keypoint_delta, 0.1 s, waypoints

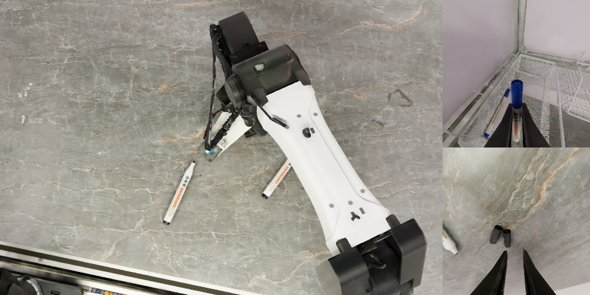R 54 700 159, -2 100 6, -76 -5 65, 24. L -437 336 413, -16 36 92, 98 0 17, 13. Camera 748, 1 99 13, 100 -1 0

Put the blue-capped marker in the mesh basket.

R510512496496499496504501492 L500505501488507496513506500
